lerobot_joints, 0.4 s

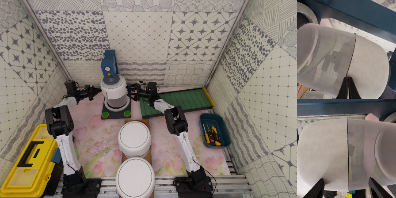R joints 23 149 117 32 -55 91, 549 81 170, 21 98 0, -3 1 -100, 73. L joints 14 137 105 4 82 -82, 562 280 170, 37 -93 -6, 35 8 93, 4. Camera -110 -44 889, 63 -2 -77, -2 -100 1
{"right_j1.pos": 23.2, "right_j2.pos": 148.9, "right_j3.pos": 117.1, "right_j4.pos": 32.3, "right_j5.pos": -55.4, "right_j6.pos": 91.2, "right_grip.pos": 79, "left_j1.pos": 14.3, "left_j2.pos": 137.0, "left_j3.pos": 105.0, "left_j4.pos": 3.6, "left_j5.pos": 81.7, "left_j6.pos": -82.2, "left_grip.pos": 4}

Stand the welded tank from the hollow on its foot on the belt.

{"right_j1.pos": 23.9, "right_j2.pos": 129.9, "right_j3.pos": 87.0, "right_j4.pos": 51.1, "right_j5.pos": -61.7, "right_j6.pos": 91.2, "right_grip.pos": 80, "left_j1.pos": 6.4, "left_j2.pos": 119.5, "left_j3.pos": 76.4, "left_j4.pos": 28.8, "left_j5.pos": 82.6, "left_j6.pos": -91.6, "left_grip.pos": 4}
